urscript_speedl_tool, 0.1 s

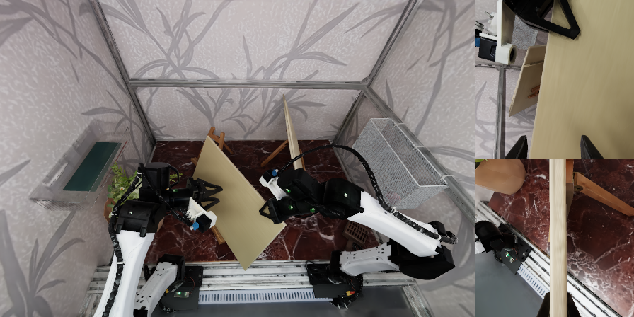R 98 581 276, -59 78 20, 73 42 54, 8. L -52 525 301, 87 36 33, -23 90 -36, 41. Camera 876, 2 76 65, 100 -2 0

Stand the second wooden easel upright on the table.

speedl(in_tool([0.007, -0.016, -0.003, -0.06, 0.03, 0.12]), a=5) # right
rq_move(255) # right
speedl(in_tool([0.000, 0.000, 0.000, 0.00, 0.00, 0.00]), a=5) # left
rq_move(143) # left
